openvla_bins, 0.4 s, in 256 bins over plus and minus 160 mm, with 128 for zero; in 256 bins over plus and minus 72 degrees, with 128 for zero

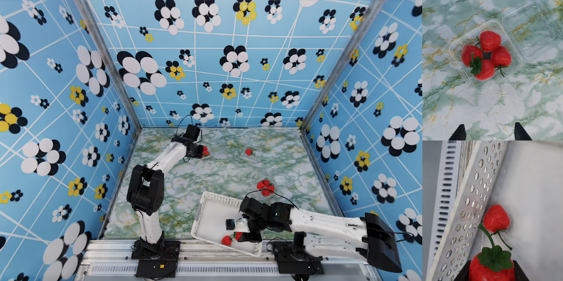R 120 399 725, -49 68 55, -7 -65 75, 36. L -78 71 942, 16 23 96, 98 9 -19, 46. Camera 900, 0 -64 -77

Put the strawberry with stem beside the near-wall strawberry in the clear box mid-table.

145 75 144 135 136 127 80 128 128 128 128 128 128 124
